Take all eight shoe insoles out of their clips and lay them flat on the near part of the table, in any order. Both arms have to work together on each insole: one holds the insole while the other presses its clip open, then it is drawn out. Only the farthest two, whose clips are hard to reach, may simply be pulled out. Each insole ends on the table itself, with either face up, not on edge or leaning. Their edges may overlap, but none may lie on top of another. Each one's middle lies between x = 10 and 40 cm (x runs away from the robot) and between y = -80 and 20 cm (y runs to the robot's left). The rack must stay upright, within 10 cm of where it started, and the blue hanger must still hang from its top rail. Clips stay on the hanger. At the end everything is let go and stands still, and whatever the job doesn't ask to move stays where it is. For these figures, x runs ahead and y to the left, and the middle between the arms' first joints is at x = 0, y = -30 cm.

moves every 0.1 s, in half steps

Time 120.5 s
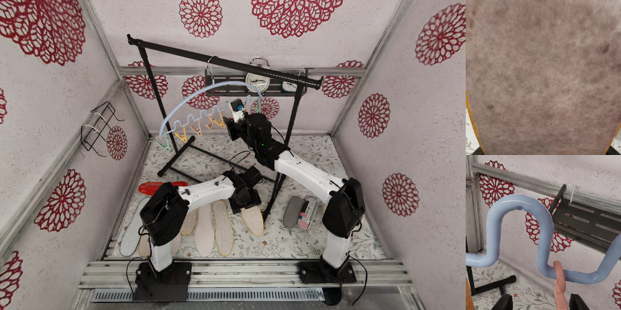C550 R504623399449508586585485551045 L523700338526596505593474527070

R524460388504496507500 L444548384453456552500
R520444381508498511500 L439554391460458554500
R513448402510498513500 L449562426473468541500
R509462429507498510500 L460564458484478527500
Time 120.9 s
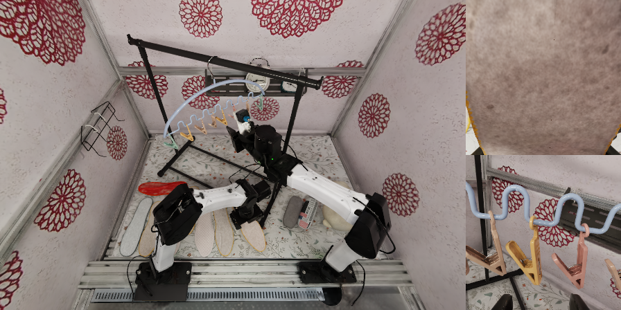C550 R506619383448505585584485552045 L521708324509599492590495544070

R506476463504500507500 L466552480493486516500
R501486479 L470542490497492511500
R501486484 L475524491499494510500
R499482484503498506500 L475514491497496511500
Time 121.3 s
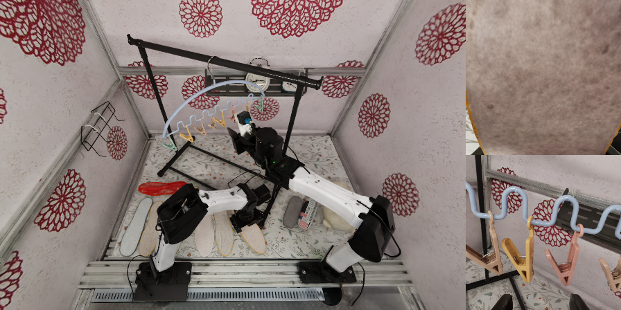C550 R507619382449505586585485551045 L522713324509599492588496547070

R497480483503498506500 L470510490496498513500
R497480483503496506500 L467512487494498514500
R499482484503496506500 L467510487496500513500
R501482487 L467508487496500513500
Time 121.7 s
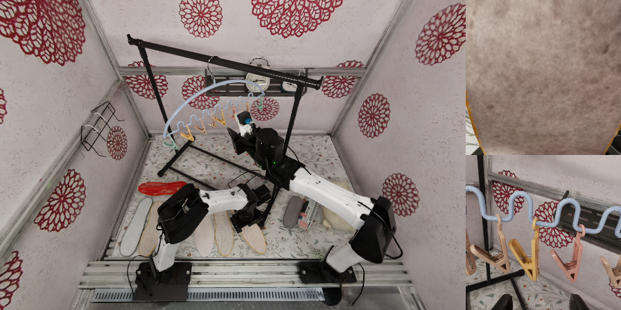C550 R507618381449504586585486551045 L522714324509599492588496548070

R500488492 L467506487496500513500
R496496496 L473504490496500510500
R494504500 L482500493499500507500
R496506501 L489500497
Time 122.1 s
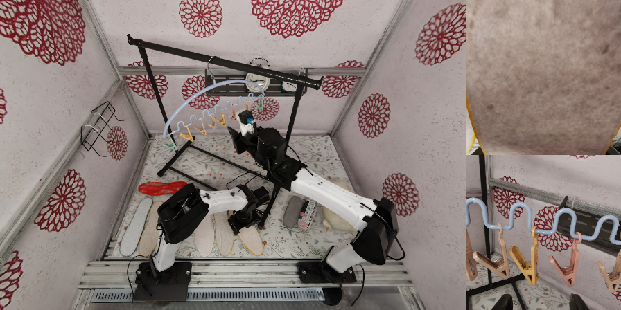C550 R508615380449501586585487551045 L518715323504599490588501548070

R497506503 L494498500
R497506503 L499496501
R497506503 L501496501
R499506501 L501496501
R499506501 L501496501
R499506501 L501496501
R499506501 L504494501
R499506501 L504494501
R499506501 L504494501
R499506501 L504494501
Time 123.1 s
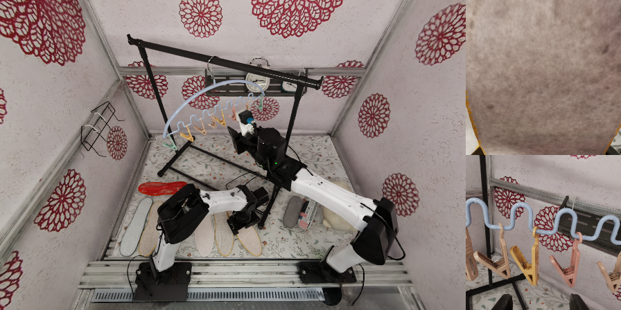C550 R507615380448501586585487551045 L517715322503599490588502548070

R499506501 L503494503500500497514
R499506501 L504496501500500497511
R499506501 L503498500499500499506
R500506503
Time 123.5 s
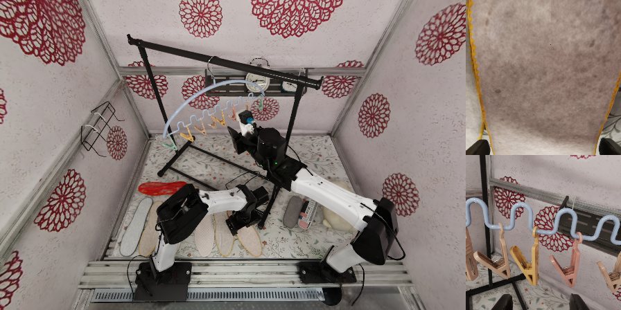C550 R507615380448501586585487551045 L517715322503599490588502548082

R499504501
R499506501
R500504503 L503484500
R499504501 L503468500
R499504501 L494438500506510500500
L484416499513522499500
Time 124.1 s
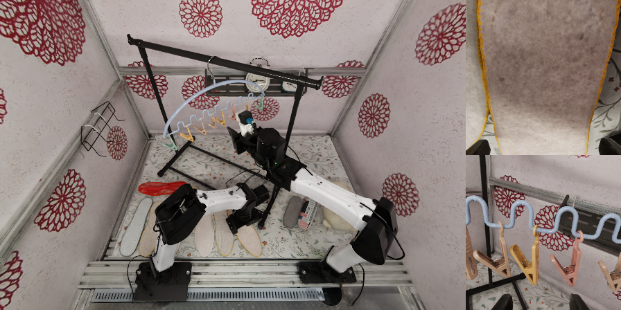C550 R507616380448502586585487552045 L517710323504599491588500547081

L469422494520536500500
L456442493525548503500
L448470493528556509500
L441488489531560514500
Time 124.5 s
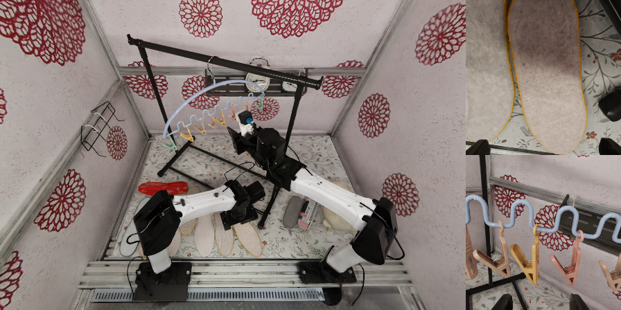C550 R507616380448502586585487552045 L512699322506600502596493529081

L445490493533560516500
L449486500535562513500
L459484507535558510500
L465488510533554510500
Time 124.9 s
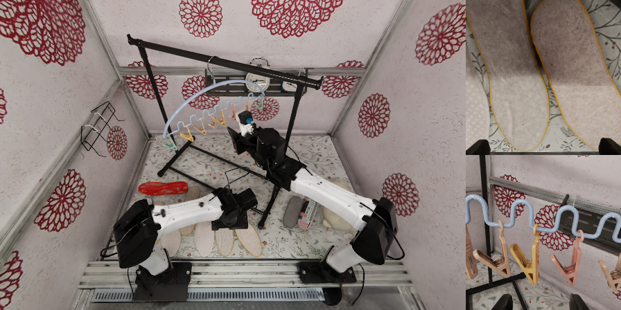C550 R507616380448502586585487552045 L502696320504599514600496501081

L477494511528542509500
L486498511521532507500
L496502510517520506500
L503502508511514503500
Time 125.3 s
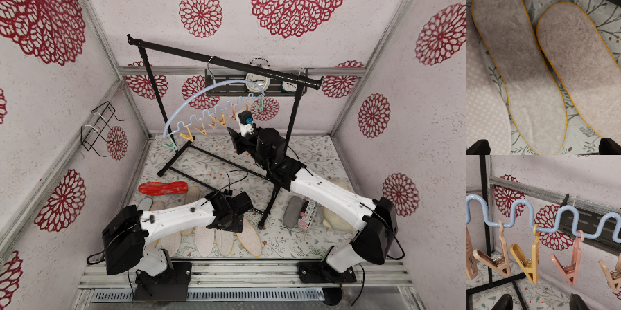C550 R507616380448502586585487552045 L499695320503598521599500487081

L507504507508508503500
L507504507507506501500
L506504506507506501500
L506504506506506500500
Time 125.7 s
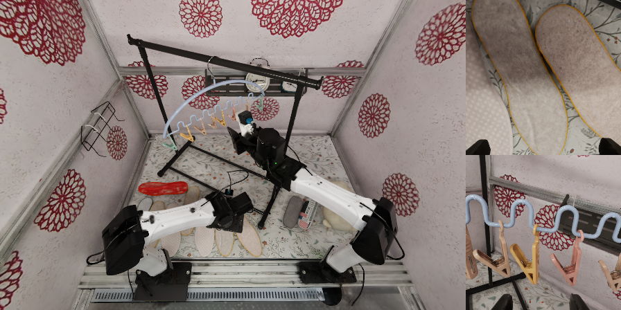C550 R507616380448502586585487552045 L499695321503597523599500485081

L504504504504504501500
L503502503
hold
hold
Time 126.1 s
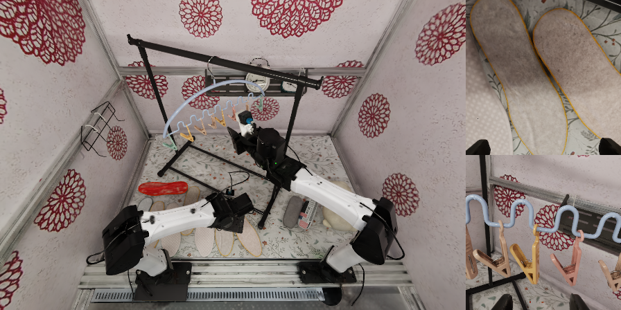C550 R507616380448502586585487552045 L500695321503597525599501484081

hold
hold
hold
hold
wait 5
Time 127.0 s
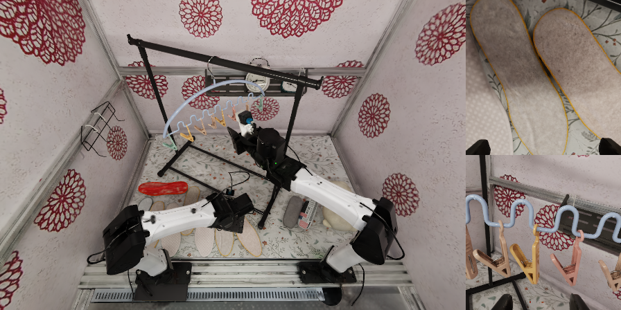C550 R507616380448502586585487552045 L499696321503597525599501484081

hold
hold
hold
hold
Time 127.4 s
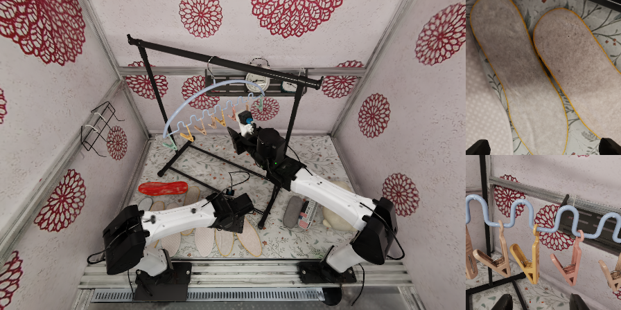C550 R507616380448502586585487552045 L499696321503597525599501484081

done
